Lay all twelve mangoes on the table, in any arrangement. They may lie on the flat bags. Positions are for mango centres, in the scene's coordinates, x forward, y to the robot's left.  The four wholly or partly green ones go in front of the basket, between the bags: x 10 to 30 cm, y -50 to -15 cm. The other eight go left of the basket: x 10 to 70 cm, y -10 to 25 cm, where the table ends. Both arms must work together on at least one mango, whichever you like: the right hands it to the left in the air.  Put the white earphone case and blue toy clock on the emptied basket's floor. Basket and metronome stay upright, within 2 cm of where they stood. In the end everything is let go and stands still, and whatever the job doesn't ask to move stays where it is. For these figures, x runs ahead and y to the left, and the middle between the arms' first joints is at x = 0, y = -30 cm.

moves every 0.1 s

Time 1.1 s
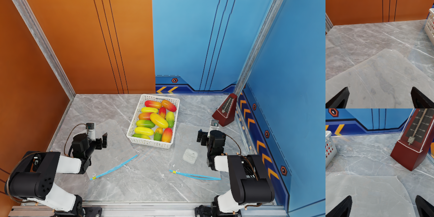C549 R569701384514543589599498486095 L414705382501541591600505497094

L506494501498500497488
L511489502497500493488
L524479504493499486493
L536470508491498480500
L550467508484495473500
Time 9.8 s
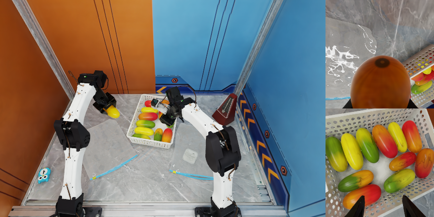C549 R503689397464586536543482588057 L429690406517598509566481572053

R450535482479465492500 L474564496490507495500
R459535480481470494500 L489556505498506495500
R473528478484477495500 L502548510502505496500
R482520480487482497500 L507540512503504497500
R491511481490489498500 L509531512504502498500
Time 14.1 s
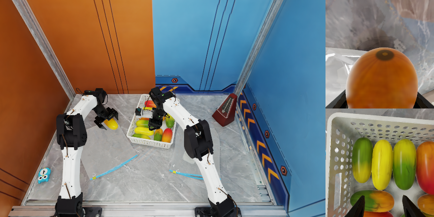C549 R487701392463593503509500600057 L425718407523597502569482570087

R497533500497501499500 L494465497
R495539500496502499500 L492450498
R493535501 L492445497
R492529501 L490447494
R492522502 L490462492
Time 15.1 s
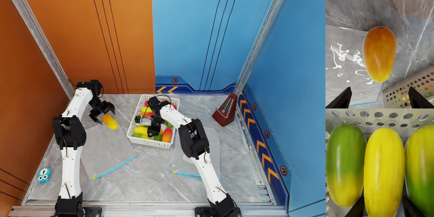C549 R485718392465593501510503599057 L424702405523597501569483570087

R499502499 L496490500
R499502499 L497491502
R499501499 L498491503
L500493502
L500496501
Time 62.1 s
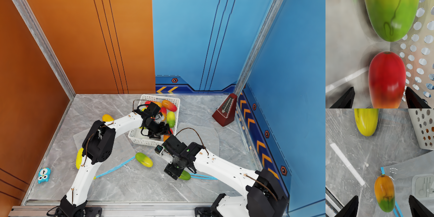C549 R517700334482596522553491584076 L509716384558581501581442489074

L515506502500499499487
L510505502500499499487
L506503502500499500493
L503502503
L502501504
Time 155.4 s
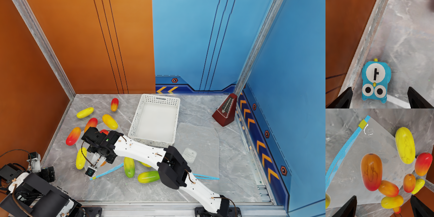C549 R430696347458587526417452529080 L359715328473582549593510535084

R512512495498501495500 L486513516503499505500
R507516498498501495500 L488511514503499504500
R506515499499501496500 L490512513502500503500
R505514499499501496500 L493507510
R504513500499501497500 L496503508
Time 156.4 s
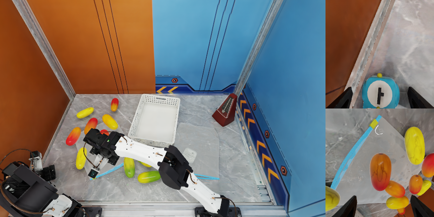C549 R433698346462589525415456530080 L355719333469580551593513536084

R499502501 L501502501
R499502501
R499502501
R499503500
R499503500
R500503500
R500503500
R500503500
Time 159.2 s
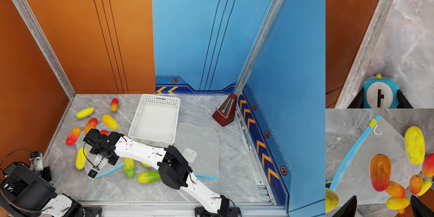C549 R432699347462589525416455530080 L355720333470581551593512535045

L499490500
L501484500
L507473500
L510464500
L516459500
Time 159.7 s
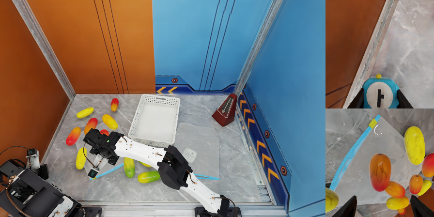C549 R432699347462589525416455530080 L355711333467579552592515535045

L521460499
L523469498499499496490
L521478496498498495490
L516491496498498494490
L511498497498498495490
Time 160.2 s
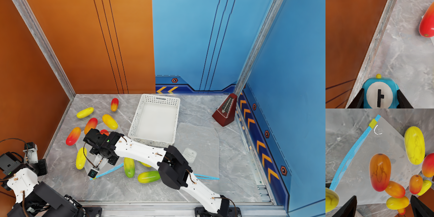C549 R432699347462589525416455530080 L360700333468579552593515535045

L507501498499499497490
L505499500
L503498501
L503497501
L502497501
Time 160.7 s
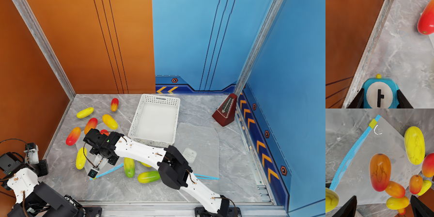C549 R432699347462589525416455530080 L361700333469580551593513535045

L501497501
hold
hold
hold
R508494499499501500512 L509497505500503500490
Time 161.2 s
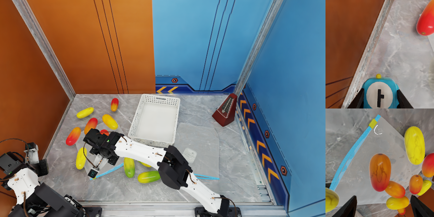C549 R432699347462589525416455530083 L361700333469580552593513535045

R516487499497502501512 L518495509500506500490
R535483497494506501506 L536493517500513500490
R551474496491509503500 L547493521500518499490
R568465499489515507500 L562494526499524499490
R575462501487519511500 L570495528498528498490
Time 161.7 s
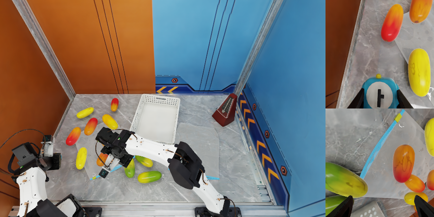C549 R451698344468593519417463542092 L379696343483579559599514510045

R580471500486522512500 L575494530497530499490
R579480498485523512500 L573492531498530499490
R578489497484526512500 L571490532498528500490
R578492497483528512500 L570491533498526500490
R578494498483531512500 L569491534499524500490
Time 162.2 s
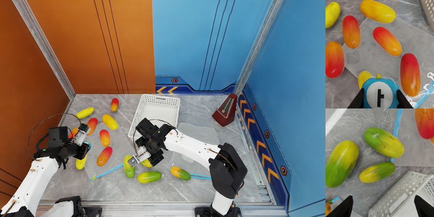C549 R487693346465593513441468574092 L413692356512581558592513463045

R577496499483533513500 L569491535500522500490
R574500499484535514500 L569490538501519500490
R570504499484536514500 L570488541503518500490
R564508501486536514500 L571488543503515499490
R559510503487536515500 L571488543503513499490
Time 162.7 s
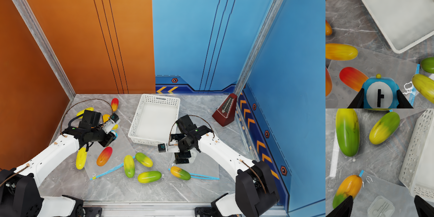C549 R519695349460590514489480597092 L444688371529582550576512436045

R555512505488536515500 L572490542503511499490
R552513507490536516500 L572491541503509499490
R545513509492533516500 L572494541502507499490
R540514510493530515500 L571496541502506499490
R528511509496523513500 L569501539501504500490
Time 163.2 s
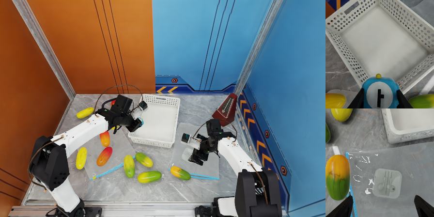C549 R542701353456587523538494592092 L476683388539579548565513425045

R520511508497518512500 L567506535499503501490
R507509503498510509500 L557519530498502502490
R501505500499505506500 L547530526497501502490
R496502498500502505500 L529547519497499503490
R496501496500501504500 L520556516497499503490
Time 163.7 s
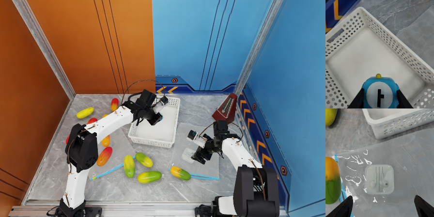C549 R546703356454584527549498587092 L499690398541579545562512422044

R497502495499501504500 L512561514
R497502494499501503500 L510561515
R498501495 L508556513
R499499498 L506552511
R500498500 L505544509
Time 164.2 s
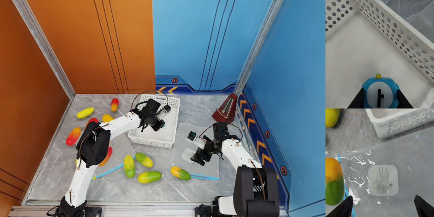C549 R545704355452584526549501587092 L502708402540581544562512422044

R500497501 L504537508
L503532506
L502530504
L500527502
L499524501
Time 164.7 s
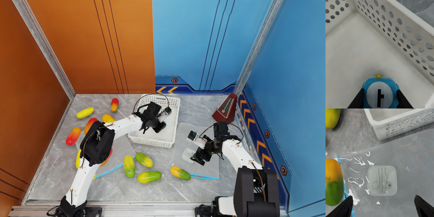C549 R545703355452583527550500587092 L503713404541579545562512423044

L498521500
L498520500
L497520499499499501533
L497521499499499501533
L497519499498499502520
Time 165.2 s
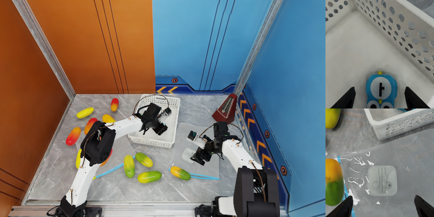C549 R545703355452583527550500587092 L503716404541579546563512423076

L498514499
L499505500
L500498501
L500496501
L500496500
L500496500
L500496500
L500496500
L500496500
L500496500
L500496500
L500497500
L500496500
L501496500
L500497500
L500497500
L500497500
L500497500
L500497500
L500497500
L500497500
L500497500
L501497501
L501497501
L501498501
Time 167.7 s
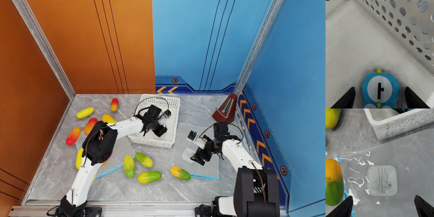C549 R545704355452583527550500587092 L502719403539581544563512423076

L501497501
L501497501
L501497501
L501498501
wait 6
R497510501 L499490499
R494519503 L498479498
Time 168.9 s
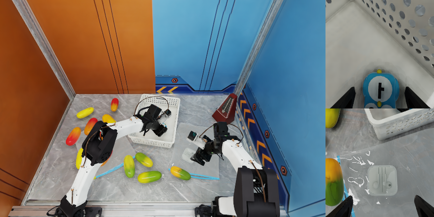C549 R545705354452583527550500587092 L502718403539581544563512423076

R490530507 L496464496
R487534512 L495453495
R489530515503502500500 L494455493
R491523517504502500500 L493464492
R492518518505502500500 L493485493498500502500
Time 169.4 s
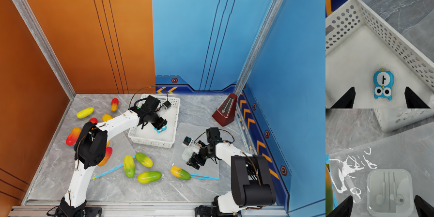C549 R541717355452584524549503587092 L502698403541578548563513424076

R492516517505502500500 L493502494496500503500
R495511512504502500500 L494511495496501503500
R497505510503502500500 L496512497497500502500
R499501509503501501500 L497510498
R499501507 L497509499
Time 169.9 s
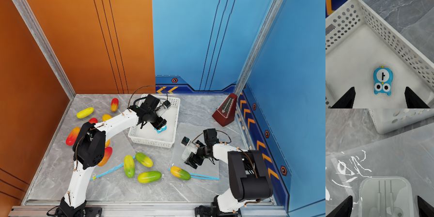C549 R540720357453584527550500587092 L501698402541579546563513423076

R499501505 L497509499
R499502504 L497509499
R499501503 L498509498
R499500503 L498509498
R499499502 L499507499
